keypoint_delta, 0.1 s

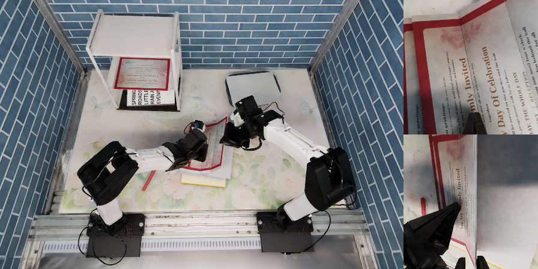R 100 840 407, -53 84 8, 83 54 -14, 11. L 16 918 419, 38 77 52, 91 -21 -35, 0. Camera 963, 2 89 46, 100 -2 0

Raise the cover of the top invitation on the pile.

R499499499507504501500499502 L494515494489513485489512485
